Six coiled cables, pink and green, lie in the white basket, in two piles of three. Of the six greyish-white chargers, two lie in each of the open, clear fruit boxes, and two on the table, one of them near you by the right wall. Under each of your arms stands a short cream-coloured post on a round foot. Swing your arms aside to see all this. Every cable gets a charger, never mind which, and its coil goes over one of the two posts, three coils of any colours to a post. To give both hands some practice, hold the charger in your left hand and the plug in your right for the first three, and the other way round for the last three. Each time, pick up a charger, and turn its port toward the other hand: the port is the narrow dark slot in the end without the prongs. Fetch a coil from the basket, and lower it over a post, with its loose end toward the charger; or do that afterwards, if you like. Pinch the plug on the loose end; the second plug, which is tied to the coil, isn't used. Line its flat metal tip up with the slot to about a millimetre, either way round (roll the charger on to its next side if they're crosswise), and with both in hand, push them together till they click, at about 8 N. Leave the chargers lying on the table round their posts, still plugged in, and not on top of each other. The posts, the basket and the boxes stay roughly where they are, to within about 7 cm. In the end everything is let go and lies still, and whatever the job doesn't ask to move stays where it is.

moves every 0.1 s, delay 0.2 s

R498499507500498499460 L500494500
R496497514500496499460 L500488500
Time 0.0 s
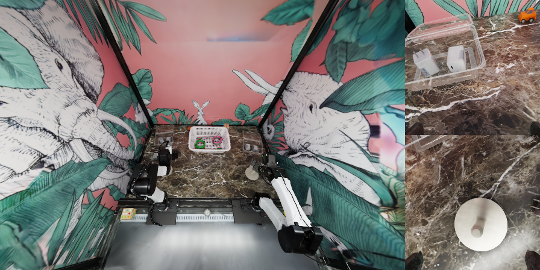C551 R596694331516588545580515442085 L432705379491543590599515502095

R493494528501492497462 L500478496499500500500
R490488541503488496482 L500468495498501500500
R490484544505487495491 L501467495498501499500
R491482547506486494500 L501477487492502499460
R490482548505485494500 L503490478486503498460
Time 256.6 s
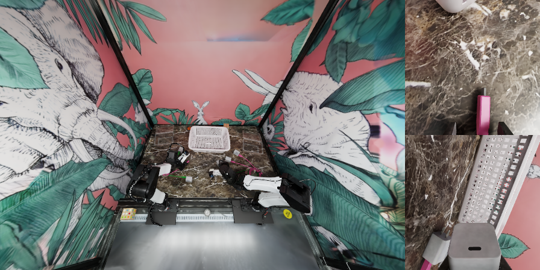C551 R533699347484549586473414544034 L465722358543576548574501433037

L508503501501503497500
L508501501501503497500
L508501500501503497500
L508502499500503497500
L508502499500503497500
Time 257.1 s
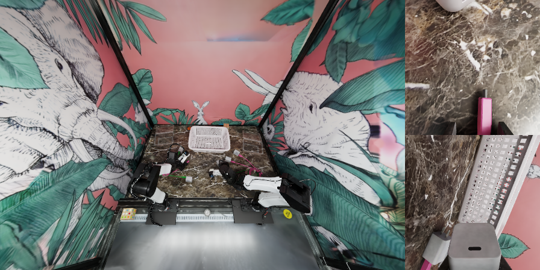C551 R533699347484549586473414544034 L465722358543576548574501432037

L507501499500503498500
L505500500
L503499500
hold
hold
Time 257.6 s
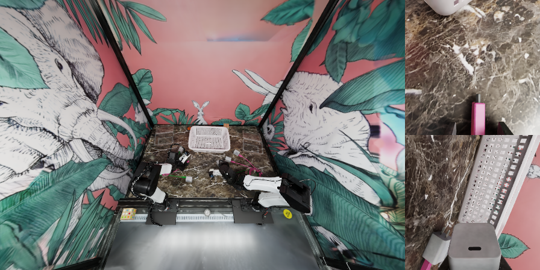C551 R533699347484549586473414544034 L467723358546575547572499431037

hold
hold
R493500500 L499501500500500500463
R485500500500501499490 L499501500500500500463
R470499501 L499501500500500500485
R459497503 L499501500499499500493
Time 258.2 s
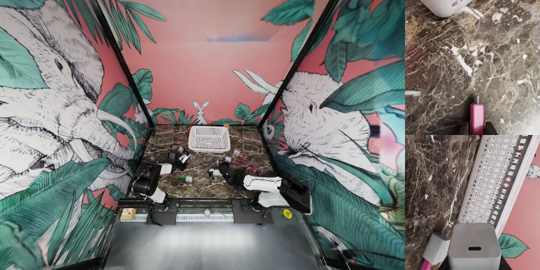C551 R532699346484549586472415544034 L467723358547575547572500430009

R459495504500503501490 L499501500499499500493
R460495503500504501490 L499501500499499500493
R460498503500504500490
R457500503500504500490
R471501502500504499490
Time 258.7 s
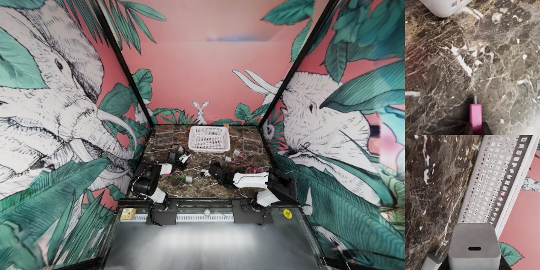C551 R515698346484550585472415544034 L467723358547575547571500430009

R472501502500504499490 L499498499
R470500502500504499490 L499496499499501499493
R459501503500504498490 L499493498
R470502501499503499490 L500493498
R471503501499503498490 L498489495498503496493
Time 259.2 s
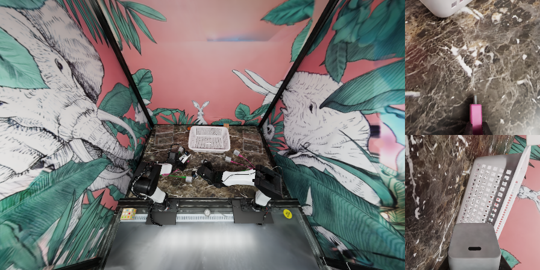C551 R499697347485549586474414545034 L467723357547575547571499430009

R471504500499503497490 L496484493497506494493
R463505501500503497490 L496480493497507493493
R462507498500502497490 L498475490497511489493
R465508496500502497490 L498474485496515485493
R475509497500503496490 L497474480494518482493
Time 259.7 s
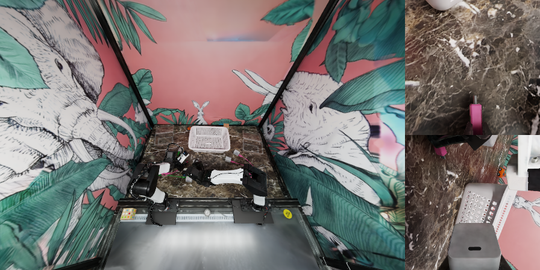C551 R485697347486550586475415545034 L465720355554574541568490428009

R484509498500502497490 L498474476493520481493
R495508500500502496490 L501475472492522480493
R500507502500502497490 L502477468491522479493
R499506502500502497490 L502478466490521479493
R498505502 L503477467491519480493
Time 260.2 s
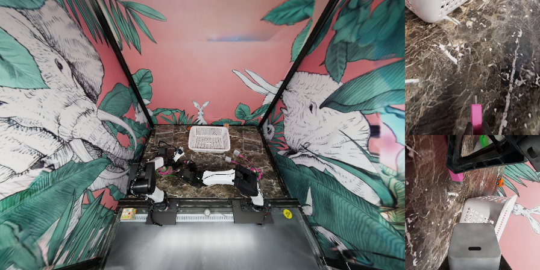C551 R479698345487550585474415546034 L461713351573564524551472419009

R498505503 L504477471493516482493
R498505502 L504478473494514484493
R499505502 L504479477495511486493
R500503501 L503480480495509487493
L502480483495508488493
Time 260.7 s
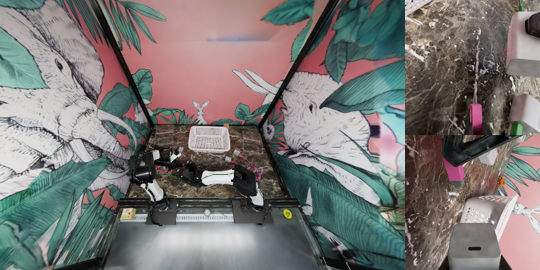C551 R478700345489551585473416546034 L459708344586551503528458414009

L502482486495506490493
L501482487495505490493
L501482486495505490493
L501483489495503492493
L502485492496501493493
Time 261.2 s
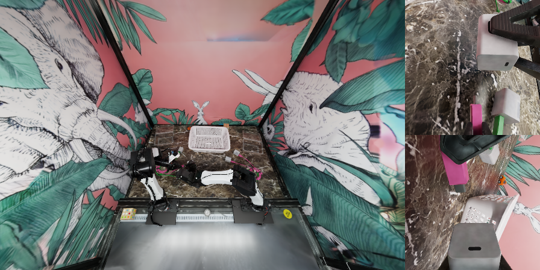C551 R478699346489551586473416546034 L459706341590544495518454413008

L503486494496500495493
L502487495496499495493
L502488496496499496493
L502488496496499496493
L502490497496499497493
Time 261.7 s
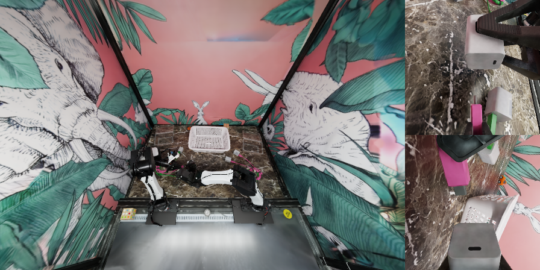C551 R478699346489551586473416546034 L459705340591542493515453413008

L501492497497499497493
L501495498498499498493
L500497499
hold
hold
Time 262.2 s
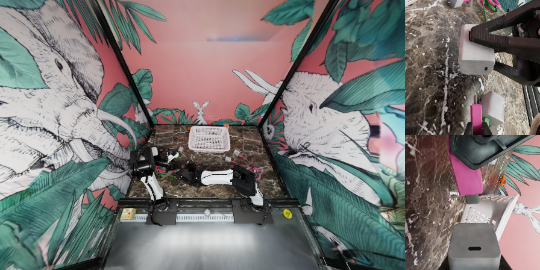C551 R478699346489551586473416546034 L459703339592539493515450415008

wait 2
R498500502501498499490 L501500501
R496500503501497497490
R493500505502493494490 L502499501
R492501506503492492490 L503499501
R491500507503491492490 L503499502
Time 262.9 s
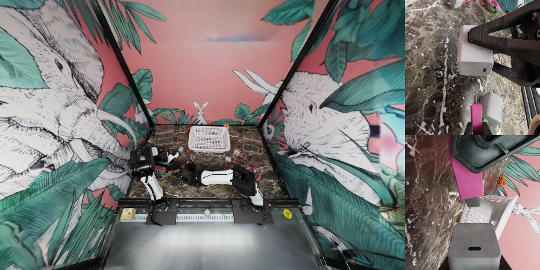C551 R478699346488550586468416544034 L459702339592538493515449415008

R489501505502492493490 L503499502
R489502504502492494490 L503499502
R490502504501494495490 L503499502
R491502503500495497490 L503499502
R491501502500497499490 L504499503
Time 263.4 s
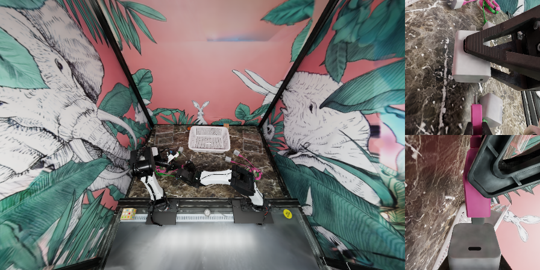C551 R475700347486548587459418539034 L459702339592538493515448416008

R493501501 L504499502
R495501501 L503499502
R497501501 L501499502
R497500502
R497500502
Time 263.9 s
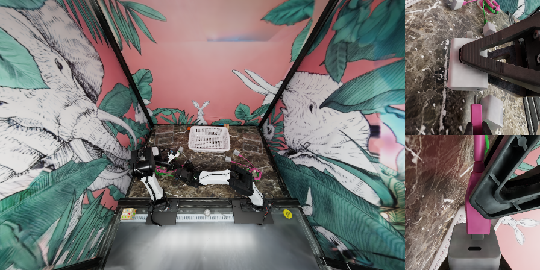C551 R474700347486548587457418538034 L460702339592538493515449415008

R497500501
R497501501
hold
hold
hold
